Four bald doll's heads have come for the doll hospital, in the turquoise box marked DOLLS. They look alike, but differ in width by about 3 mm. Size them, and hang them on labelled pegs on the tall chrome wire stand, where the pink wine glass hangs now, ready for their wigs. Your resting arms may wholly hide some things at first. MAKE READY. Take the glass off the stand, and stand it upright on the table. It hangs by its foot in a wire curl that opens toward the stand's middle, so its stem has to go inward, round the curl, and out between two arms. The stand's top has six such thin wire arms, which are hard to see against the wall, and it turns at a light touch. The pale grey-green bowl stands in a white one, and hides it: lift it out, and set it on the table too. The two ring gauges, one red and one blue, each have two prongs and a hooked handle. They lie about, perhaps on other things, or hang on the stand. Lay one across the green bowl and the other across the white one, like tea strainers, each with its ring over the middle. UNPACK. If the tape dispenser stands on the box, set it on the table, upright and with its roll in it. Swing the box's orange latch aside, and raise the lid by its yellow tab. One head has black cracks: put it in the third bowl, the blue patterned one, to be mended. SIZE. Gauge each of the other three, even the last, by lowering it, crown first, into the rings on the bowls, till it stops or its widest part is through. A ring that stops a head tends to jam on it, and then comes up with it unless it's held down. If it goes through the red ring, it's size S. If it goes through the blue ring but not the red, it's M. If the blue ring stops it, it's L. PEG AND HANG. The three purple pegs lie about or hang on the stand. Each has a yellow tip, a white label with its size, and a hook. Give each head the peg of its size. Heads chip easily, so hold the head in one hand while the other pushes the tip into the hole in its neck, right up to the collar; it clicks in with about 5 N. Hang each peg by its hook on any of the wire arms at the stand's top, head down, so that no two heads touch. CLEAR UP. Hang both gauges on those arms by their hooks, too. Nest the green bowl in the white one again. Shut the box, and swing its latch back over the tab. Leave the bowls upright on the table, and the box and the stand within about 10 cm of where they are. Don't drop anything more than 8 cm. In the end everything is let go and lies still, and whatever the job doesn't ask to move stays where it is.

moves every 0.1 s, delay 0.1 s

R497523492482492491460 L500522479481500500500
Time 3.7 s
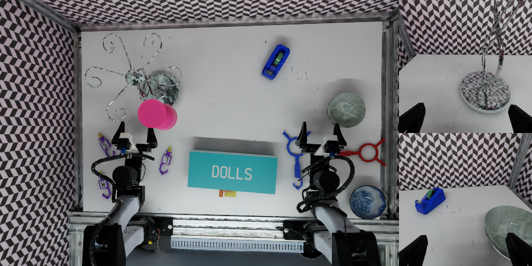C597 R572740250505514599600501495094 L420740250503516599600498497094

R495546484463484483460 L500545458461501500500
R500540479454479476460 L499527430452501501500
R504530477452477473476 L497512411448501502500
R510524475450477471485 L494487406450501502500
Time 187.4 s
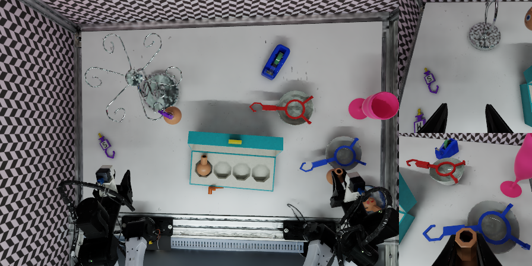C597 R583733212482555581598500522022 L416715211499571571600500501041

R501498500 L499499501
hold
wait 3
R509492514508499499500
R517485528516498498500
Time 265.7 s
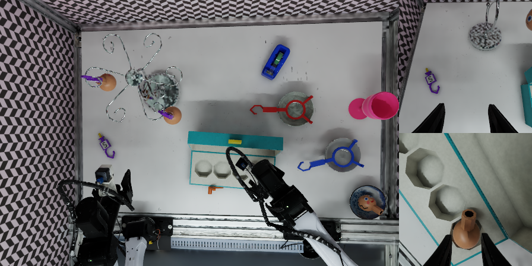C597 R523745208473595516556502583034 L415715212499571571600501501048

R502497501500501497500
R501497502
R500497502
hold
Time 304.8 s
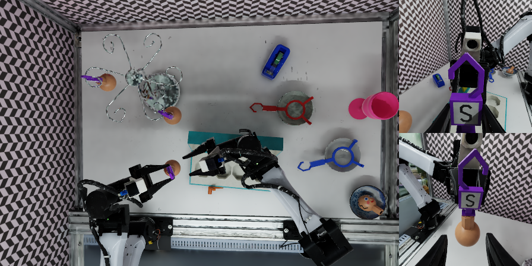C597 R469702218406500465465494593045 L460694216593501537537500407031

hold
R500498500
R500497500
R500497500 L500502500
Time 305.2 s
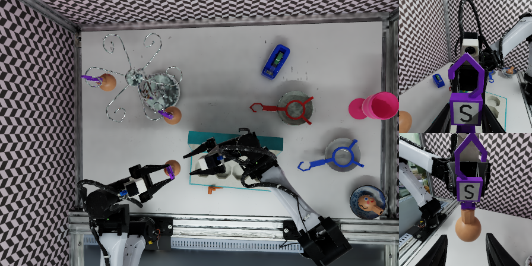C597 R469704218406500465465496594045 L460694216593501537537500407031

R500497500 L500502500
R500497500 L500502500
R500497500 L500502500
R500497500 L500502500
R500497500 L500502500
R500497500 L500502500
R500497500 L490499511502489498490
R500498500 L479495521504478496490
R500498500 L463493531507464494490
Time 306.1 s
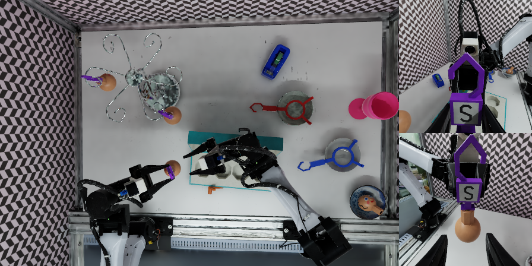C597 R469704218406500465465497594045 L459694216592500539539499408031

R500498500 L449490538510454493490
L439490540512448493490
L433490540512445492490
L435489537512446492490
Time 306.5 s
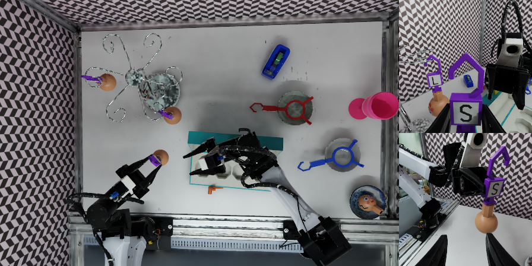C597 R469704218406500465465496594045 L447695224570492571572502430031

L437487534512448492490
L455486535510460494490
L471486537509471496490
L487488537506483499490
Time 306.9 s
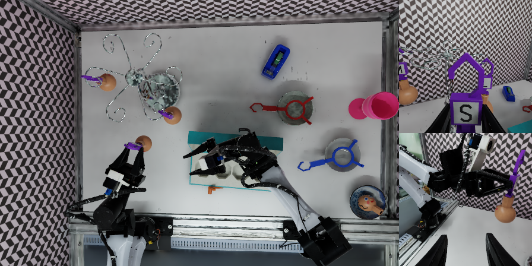C597 R469704218406500465465496594045 L434696234534484593594500466031

L497484536505491500490
L502475529506496501490
L505473524507498501490
L503479515506499501490
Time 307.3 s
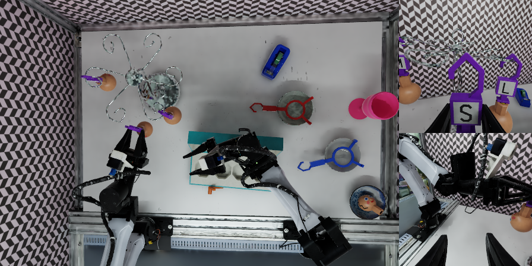C597 R469704218406500465465496594045 L434698246527488596596498473031

L501485508505498501490
L498486504505498501490
L498485503506498501490
L498485503506498501490
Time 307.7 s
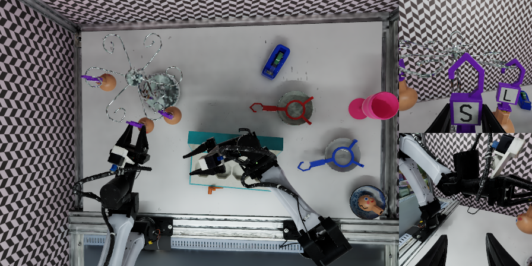C597 R469704218406500465465496594045 L435698248527488595596498472031

L498485503505498501490
L498487503504498501490
L499490502503499501490
L499496501
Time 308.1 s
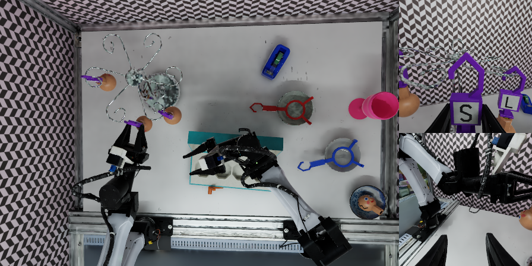C597 R469704218406500465465496594045 L434694249526484595596499474031

hold
L500502500
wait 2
L496503502497500500490
L492505505495500501490
L493505504496500501490
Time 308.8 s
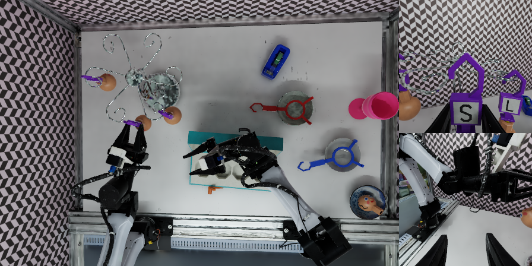C597 R469704218406500465465496594045 L434694249526483595597500474031

L495505503496500501490
L500507501497501500490
L501507501497502500490
L501505501
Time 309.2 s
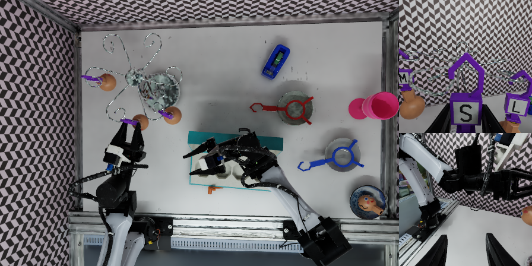C597 R469704218406500465465496594045 L432694250524485596597500475031

L501505501
L500504500
L500502500
hold
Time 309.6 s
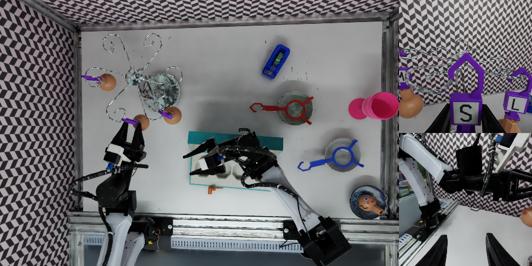C597 R469704218406500465465496594045 L432695250526486596597500474031

hold
hold
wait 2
L498498501501501500490
L496498502501502500490
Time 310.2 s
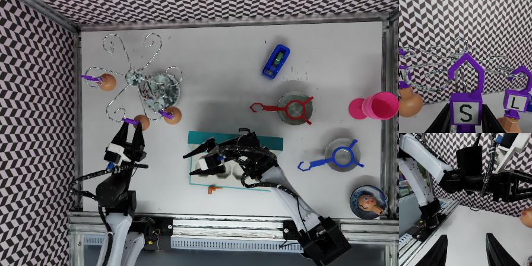C597 R469704218406500465465496594045 L432695250526487596596500474031

L493497503
L492497503
L492496502503501500490
L491497502504501500490
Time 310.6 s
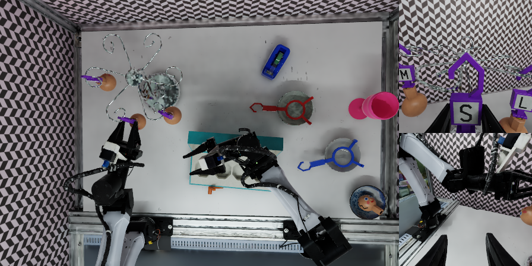C597 R469704218406500465465496594045 L429695251526488596596500474031

L493504502502500500490
L495510501501500500490
L499508500
L501507498
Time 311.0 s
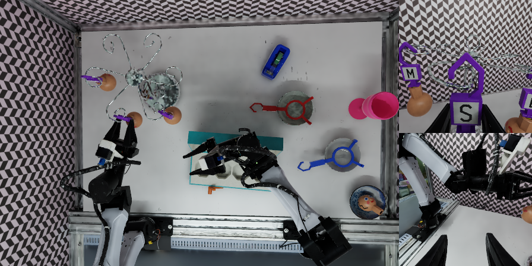C597 R469704218406500465465496594045 L426696252526487596597500474031

L501506497
L501506497
L501507497
L501508497
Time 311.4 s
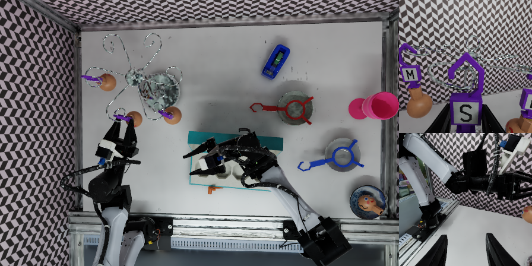C597 R469704218406500465465496594045 L426696252526486596597500474031

L501507498
L500503499
hold
hold
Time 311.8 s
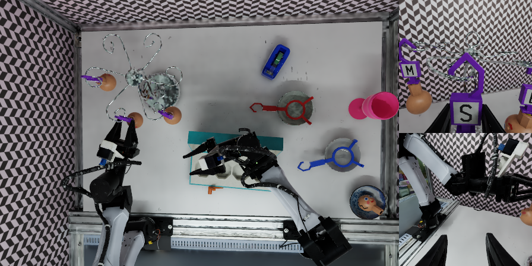C597 R469704218406500465465496594045 L426698252526487596596500474031

hold
hold
hold
R512513501501506491500 L500503500
R525526502502512483500 L500503499502499500490
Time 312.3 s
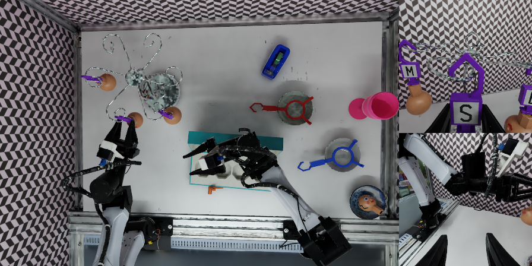C597 R469704218406501465465496594045 L426698252526486596596500474031

R551527498505520474500 L500506500501499500490
R572526493508524467500 L500508500
R587526488510527463500 L500504501500500500490
R594527486510528460500 L500505501
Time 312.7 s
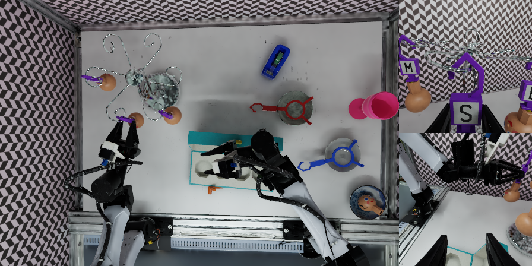C597 R484703220403520486484493598045 L427700251526486595596501473031

R597535482509525458500 L500504501498500500518
R598539481507522456500 L500504501498499500518
R596548479504512452500 L501505500497500500516
R594553478500503448500 L502506500497501500500
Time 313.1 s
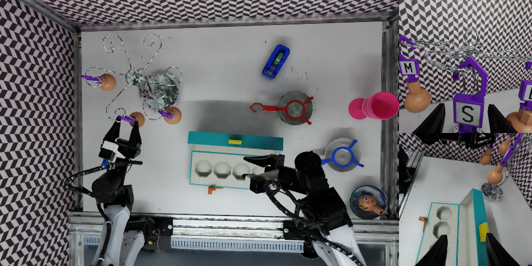C597 R513704218416551519509478597045 L427700251527485595596501473047

R591555481497494445500 L499513489494501499500
R589557482493487444500 L496519479492501499500
R587560486490485443500 L485527472487494499500
R587559489489485443500 L477530471483487499500
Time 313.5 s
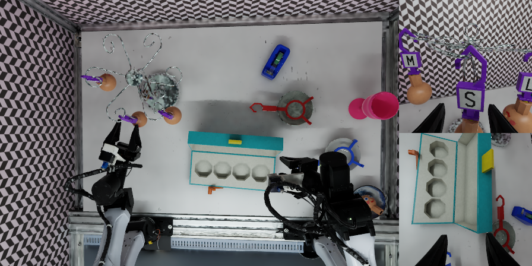C597 R540716218450584523499473596045 L425703248526488596597499474048

R581552492491486447500 L480525475473476500500
R577545495493488450500 L484523479463467502500
R565542492492490458500 L501501486459464504500
R554539492491492464500 L508483489459462507500
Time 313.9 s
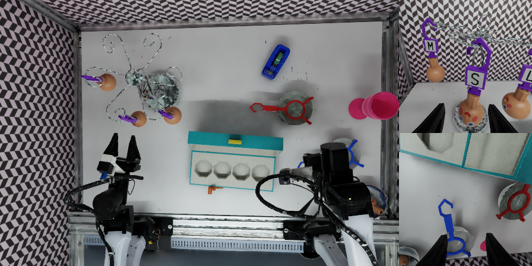C597 R562729219494598516479483596045 L424701240510503599599494491048

R539530491491494474500 L512479492462466507460
R528524490492496482500 L510482492467470507460
R516517489492497490500 L507490495476479506471
R508513488492498495500 L509488498485488505493
